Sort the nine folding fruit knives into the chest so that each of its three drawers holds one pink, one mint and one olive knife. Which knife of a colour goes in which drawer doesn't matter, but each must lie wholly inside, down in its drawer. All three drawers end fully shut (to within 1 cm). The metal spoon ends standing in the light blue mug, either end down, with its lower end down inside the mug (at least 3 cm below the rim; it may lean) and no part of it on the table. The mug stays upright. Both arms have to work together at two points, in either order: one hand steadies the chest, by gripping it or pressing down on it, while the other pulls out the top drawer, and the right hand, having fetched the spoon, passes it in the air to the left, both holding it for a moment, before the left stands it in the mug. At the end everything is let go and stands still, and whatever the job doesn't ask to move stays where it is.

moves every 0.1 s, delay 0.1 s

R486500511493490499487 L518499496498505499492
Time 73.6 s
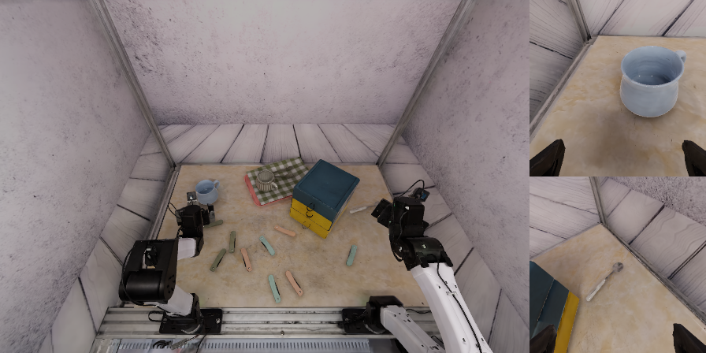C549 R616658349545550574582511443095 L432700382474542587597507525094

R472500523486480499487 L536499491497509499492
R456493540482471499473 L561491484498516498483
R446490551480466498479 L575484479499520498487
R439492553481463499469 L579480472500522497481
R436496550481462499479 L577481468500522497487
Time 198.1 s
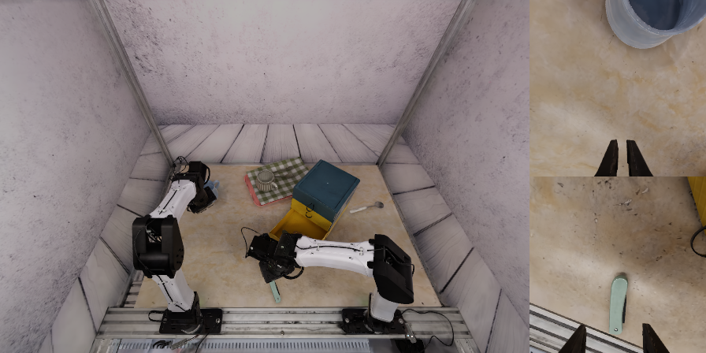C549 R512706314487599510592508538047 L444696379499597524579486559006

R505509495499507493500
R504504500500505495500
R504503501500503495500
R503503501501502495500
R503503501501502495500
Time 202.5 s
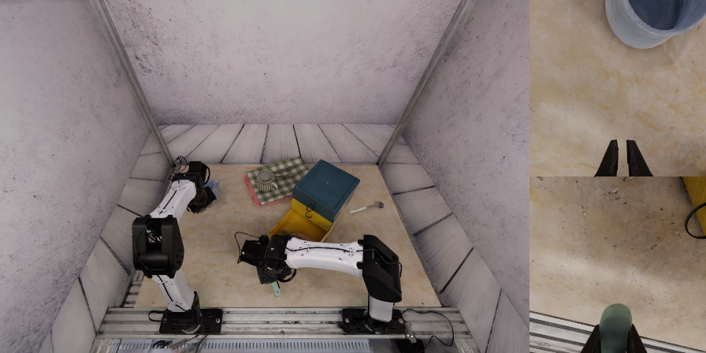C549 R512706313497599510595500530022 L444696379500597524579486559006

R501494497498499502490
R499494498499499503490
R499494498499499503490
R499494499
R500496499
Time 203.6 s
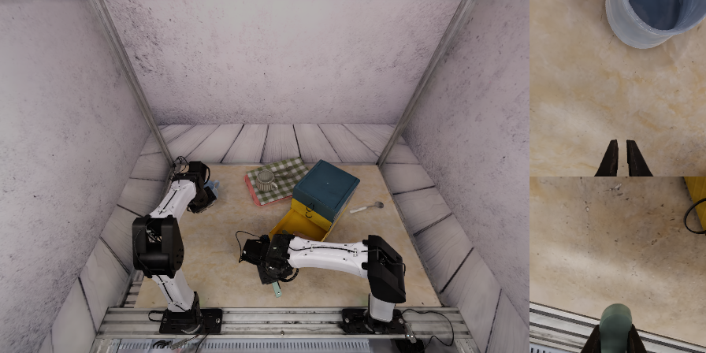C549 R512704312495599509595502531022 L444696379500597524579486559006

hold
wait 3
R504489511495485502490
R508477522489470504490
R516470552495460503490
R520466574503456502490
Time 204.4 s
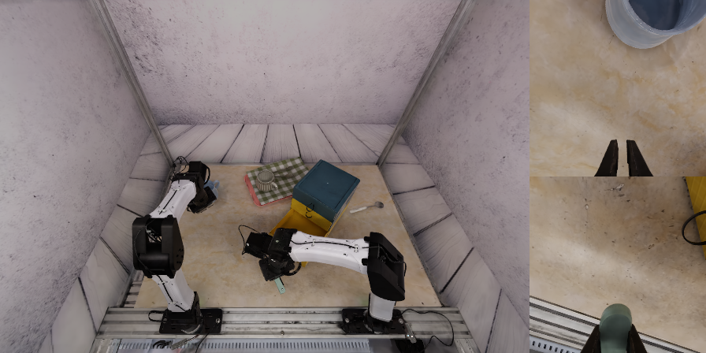C549 R515702316494600502590505543022 L444696379500597524579486559006

R517479572501456507490
R514493563494458510490
R509519561491470513490
R505537563491482515490
R501553540493490512490
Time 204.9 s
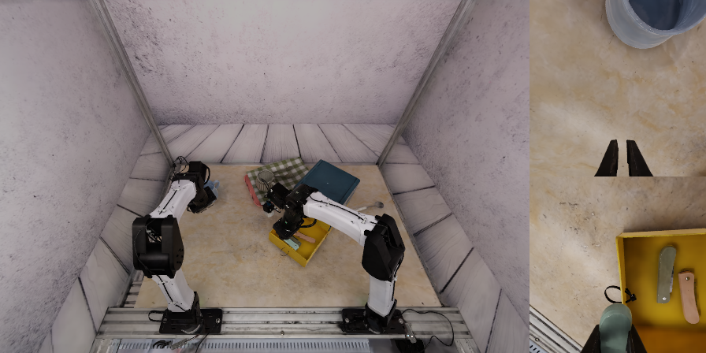C549 R524696347483598497568514572022 L444696379500597524579486559006

R493559521496493509490
R492553501496494505490
R494548491495495502490
R494535494496497502490
R493524497498498502490
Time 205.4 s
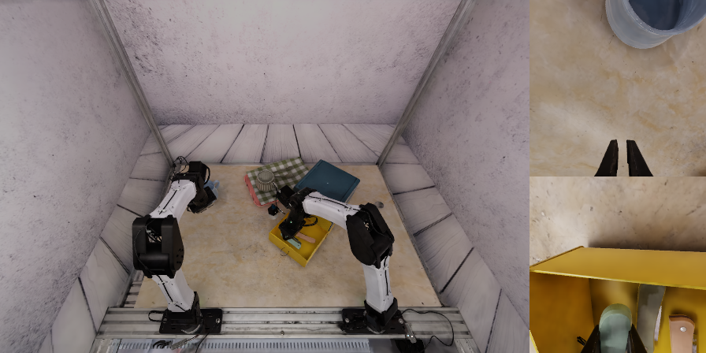C549 R528715353479597489564522574022 L444696379500597524579486559006

R492515500499499503490
R492511499498499502490
R494510497497499502490
R494510497497499501490
R495510497497499501490
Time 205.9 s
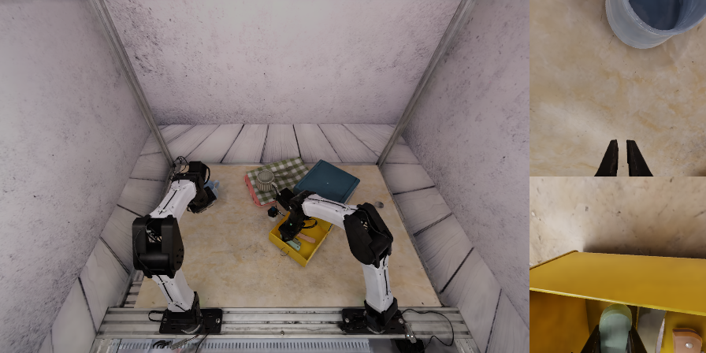C549 R527717353478597490563522574022 L444696379500597524579486559006

R495510497497499501490
R496508497
R496505498
R497501499
hold
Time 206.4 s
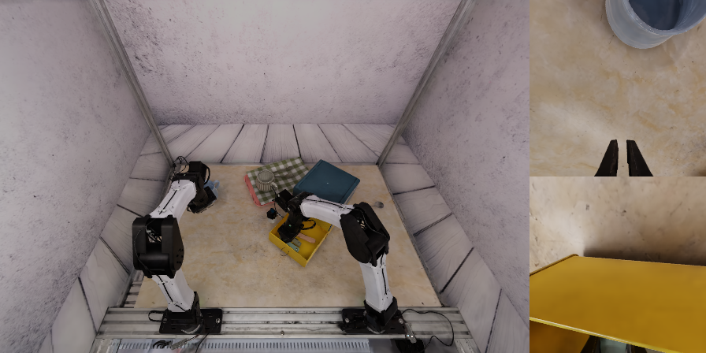C549 R526720352478597487562525574022 L444696379500597524579486559006

hold
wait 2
R500499501500500500514 L516500507509495497500
R500499501500500500508 L532500513518490495500
R500499501500500500506 L554506501523488491500
L571505491526489488500
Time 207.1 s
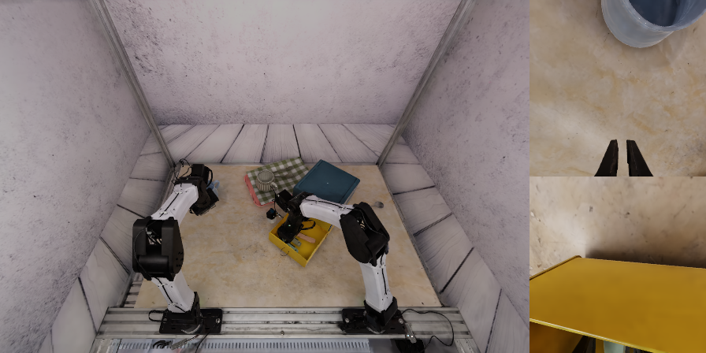C549 R526720352477596487562525574030 L449699378501595530576480561006

R505484496497500498500 L573505479526490483500
R508469491495500496500 L569505475527489479500
R507449492496502496500 L565504471526488474500
R507437494498503498500 L564503468525488469500
R507427495502508501504 L567501468522491464500
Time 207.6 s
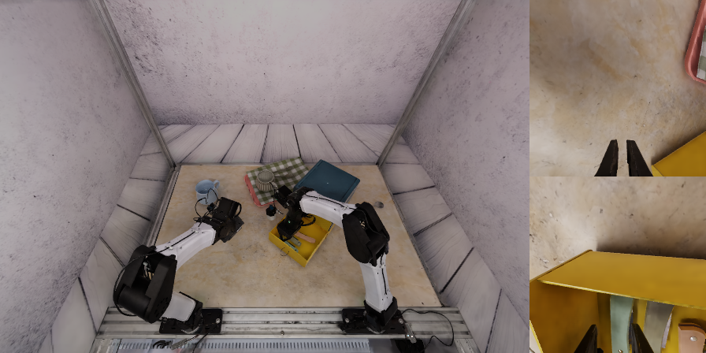C549 R526713352479596485562526574029 L477708360517585551567453557006

R508420496506512503500 L570499468519493460500
R512410493508518506510 L574499477513497463500
R514405491509523508508 L576499484508499467500
R524407499506533511510 L565502498504500477500
R533411508502541514506 L552506503502501486500
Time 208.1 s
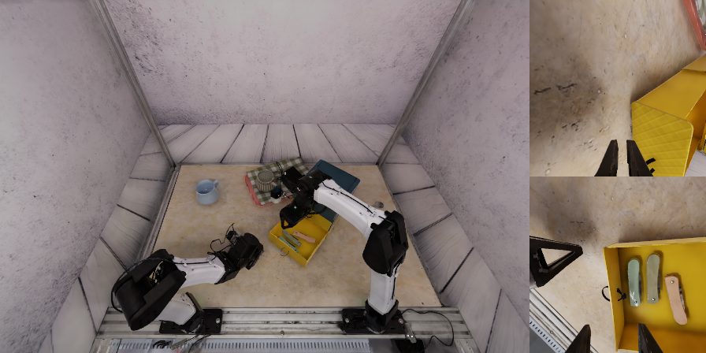C549 R527679352468595499573526564042 L507718343546568557546427550006

R545431526496550516505 L541499518502499491500
R554449539490555517500 L539492531503499493500
R561468545484557517500 L540490540503499495500
R562477548482557519500 L540495544502499497500
R565483546481556520500 L539498546
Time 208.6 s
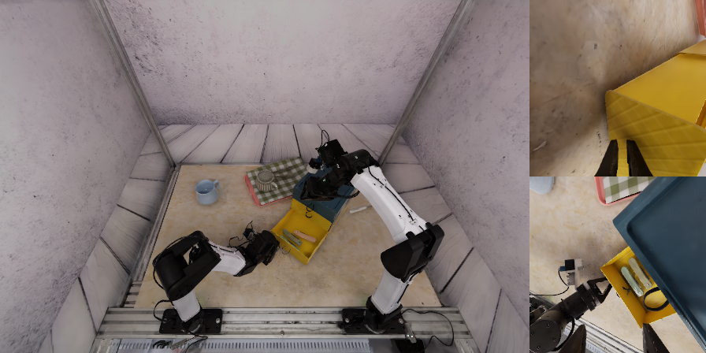C549 R546660366455588517589543512047 L520719351549566557542425551006

R568488545480555521500 L539499547
R571489539481553522500 L539498546
R574486535483552523500 L539498546
R580490528485551521500 L533496539503501499500
R584494525486550519500 L527496533503501499500
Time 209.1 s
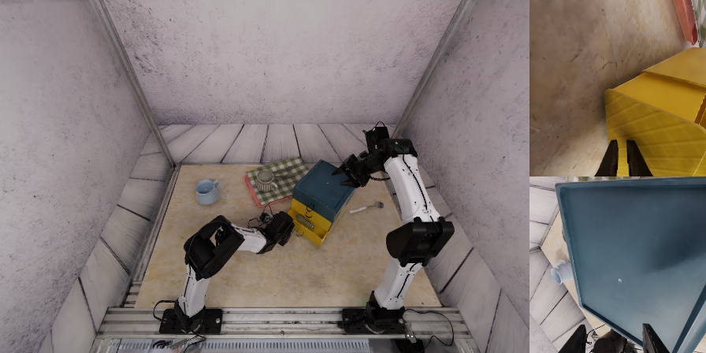C549 R576655385452581533560558444047 L536718370550564558539424551006

R584515522485546511500 L515500518
R582532522484541504500 L507503509
R565557518480530493500 L502504503
R554572517479522484500 L501505502
R540581511477513477500 L501505502
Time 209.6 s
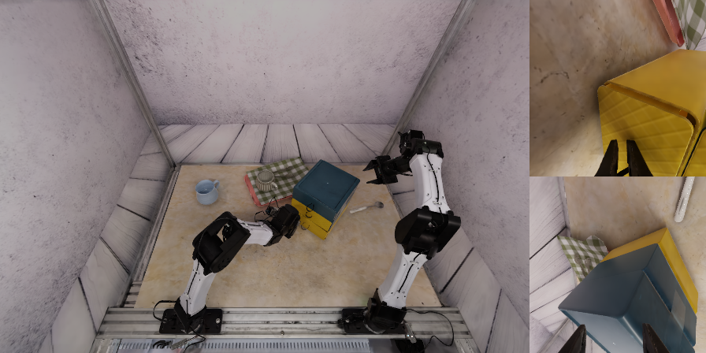C549 R607666393464585537517545413047 L541717376551563559538422550006

R533584506477507473500 L501505502
R523581499477503473500 L501504502
R518578494478500475500 L501502502
R515561492482500480500 L501500502
R513546492487500484500 L501498501
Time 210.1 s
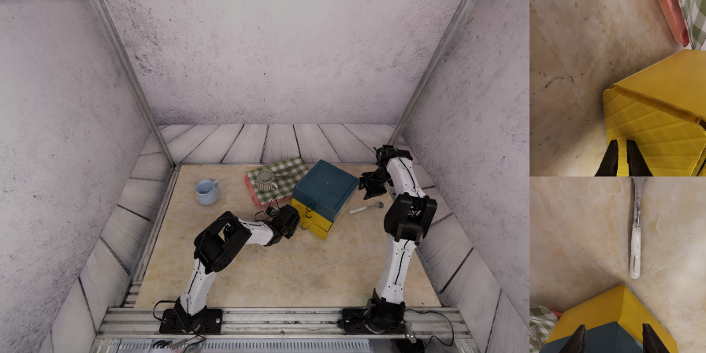C549 R613698395487599510522513403047 L541718376550564558540423550006

R513525494492501488500 L501498501
R511512495496502491500 L501498501
R510504496497502493500 L501498501
R508503496498502494500 L501498501
R507503496498502495500 L501498501
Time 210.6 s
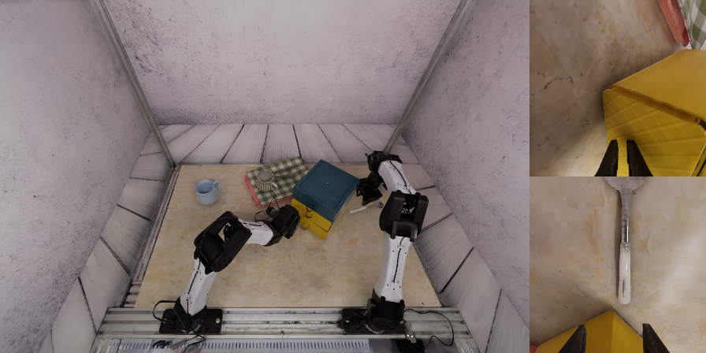C549 R615706395495600503524505403047 L541718376550564558540423550006

R507503496498502495500 L501498501
R505503496498501496500
R503502496498501498500
R502501498
hold
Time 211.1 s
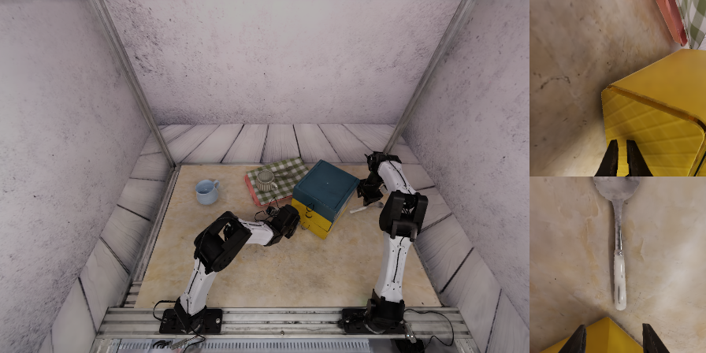C549 R616707394499600502523502403047 L541718376551563559539422549006

hold
hold
R502516504502499500500 L501500501
R503531510505497499500
R502538504502497499500 L501501502
R502534501501498500500 L502501502
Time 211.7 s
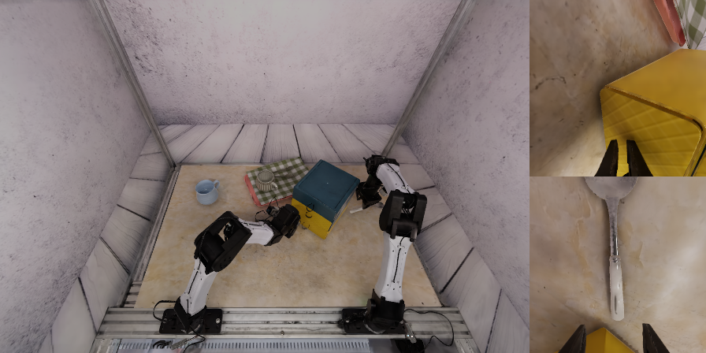C549 R616713393499600500523500403047 L542718377551563559539422549006

R503522506503498499500 L501501502
R503517507504498499500
R502513507503498500500
R502512504
R501511504
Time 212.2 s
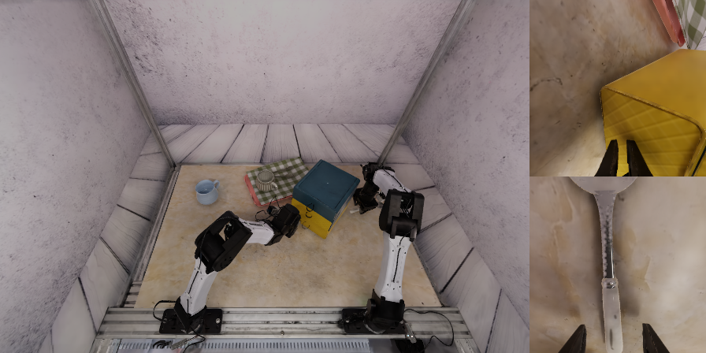C549 R616722393499600501524501403047 L542718377551563559539422549006

R501511503
R501511503
R501511502
R500511501
R500512501
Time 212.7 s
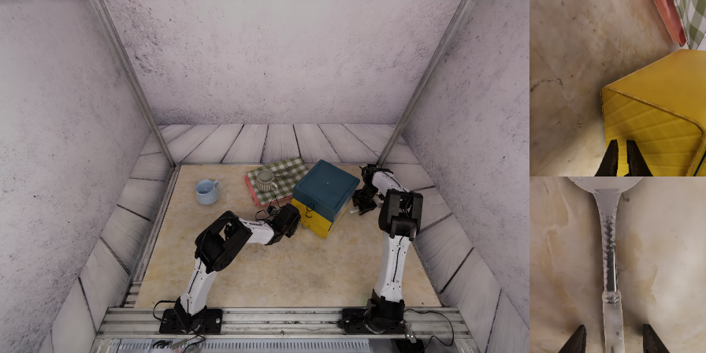C549 R616724393500600501524502403047 L542718377551563559539422549006

R499515498
R499517496
R500517497500499500460
R500517497499499501460
R499517503501499501473
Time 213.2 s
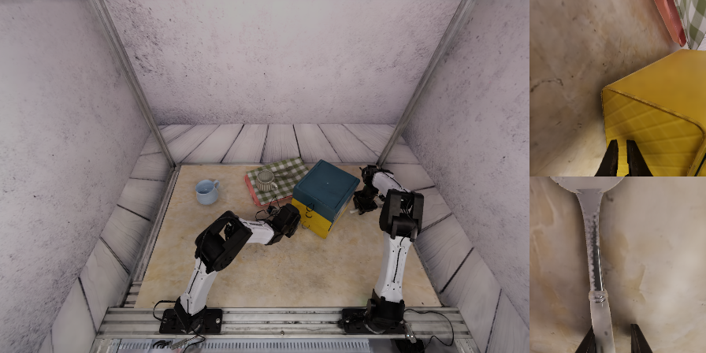C549 R617724391501600501524500403021 L542718377551563559539422549006

R499517503501499502488
R498517503501499502488
R499517503500499502488
R498517503
R498517503
R499517503
R499517503
R498504498498500502490
R497490494495500503490
R497475493494500503490
R498460492494499503490
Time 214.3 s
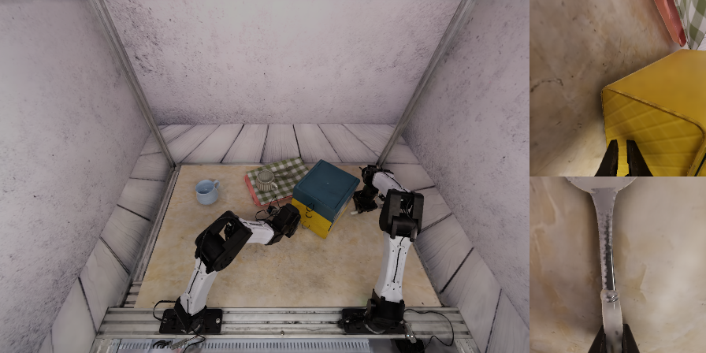C549 R616724391501600499524499403013 L542718377551563559539422549006

R501451500498499502490
R504449506501499502490
R505458510503499501490
R505470511503499501490
R504486503
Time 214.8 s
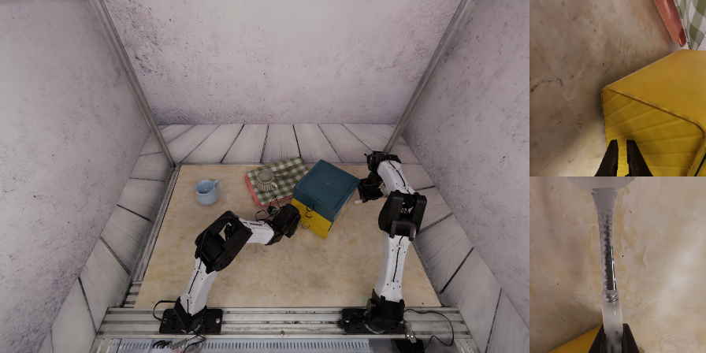C549 R617706396501600503525502403013 L542718377551563559539422549006

R503496498498499502490
R502498496498499502490
R503497498
R503496500
R503495502
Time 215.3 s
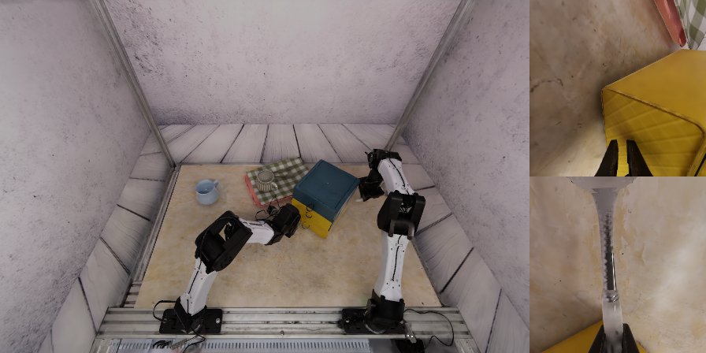C549 R618705395501600500525500403013 L542718377551563559539422549006

R502496502
R501497502
hold
hold
hold
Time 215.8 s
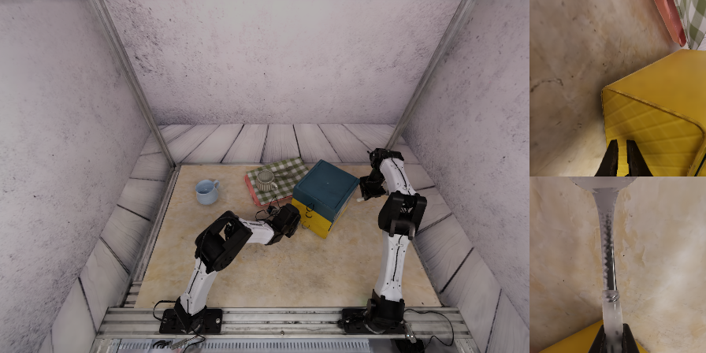C549 R618704396500600502525502403013 L542718377551563559539422549006

hold
hold
R505485494502496501490 L491499486499503502500
R511470488505492502490 L481498473497506505500
R516444483511489501490 L463483463495513508515
R519419479518487499490 L453461461494519508515
